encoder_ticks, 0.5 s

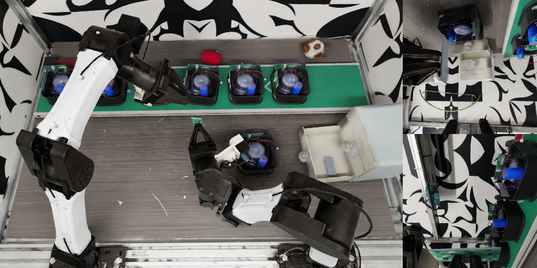R joints 63 106 38 68 54 89, 311 0 177, 99 15 -1, -1 -2 -100, 6. L joints -19 123 127 -84 52 -101, 364 34 250, -18 -78 -60, 97 -23 1, 17. Camera -17 -20 881, 41 2 -91, -1 -100 -2
2768,3254,2483,2820,2666,3055,6,1829,3444,3488,1087,2643,903,17

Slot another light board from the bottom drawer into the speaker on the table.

2776,3253,2498,2864,2680,3061,0,1829,3444,3488,1087,2643,903,17
